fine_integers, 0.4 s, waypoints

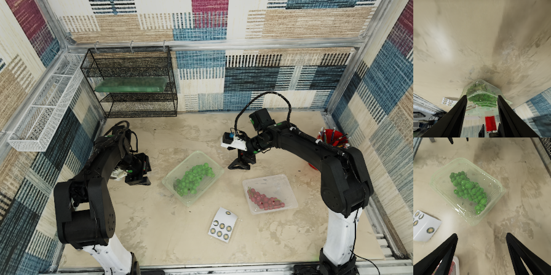R 387 -34 132, 7 69 -72, 100 -7 3, 81. L 331 279 110, 11 -30 -95, 99 3 11, 52. Camera -113 65 878, 63 -1 -78, -3 -100 -2
38728,-3436,13202,-18390,-17362,-7800,8070,33089,27945,10963,19889,20252,-1939,5154

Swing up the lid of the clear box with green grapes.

37330,-3294,13074,-17969,-17443,-7021,7986,31729,26915,11408,18427,21201,-4031,5180
